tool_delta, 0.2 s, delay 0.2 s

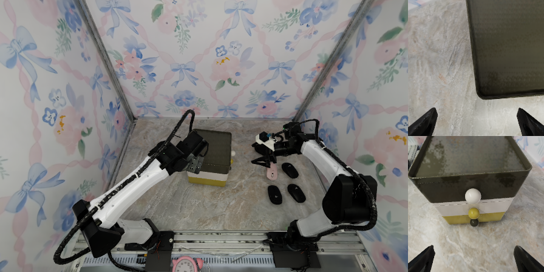R 245 657 438, -83 54 16, 20 2 98, 91. L -70 600 369, -3 83 56, 95 20 -24, 91. Camera 859, 1 77 64, 100 -1 0

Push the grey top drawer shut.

R506500496501501499501 L525492479500513489501
